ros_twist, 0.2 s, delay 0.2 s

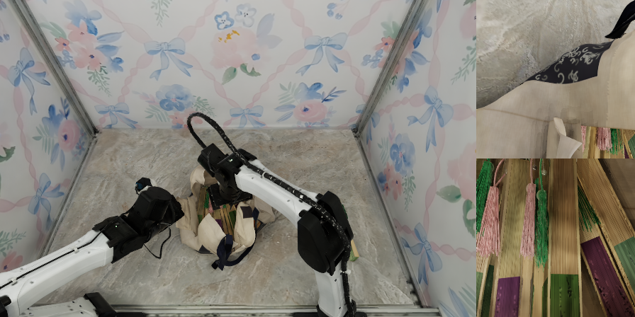R 321 -26 130, 24 6 -97, 31 -95 2, 70. L 292 129 146, 73 -23 -65, 25 -78 57, 2. Camera -122 -52 876, 63 0 -77, 0 -100 0

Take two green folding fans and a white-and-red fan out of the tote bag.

right_twist: {linear: {x: 0.017, y: -0.001, z: -0.086}, angular: {x: 0.04, y: 0.11, z: -0.01}}
right_gripper: {position: 0.071}
left_twist: {linear: {x: 0.000, y: 0.002, z: -0.001}, angular: {x: 0.00, y: 0.00, z: 0.00}}
left_gripper: {position: 0.000}
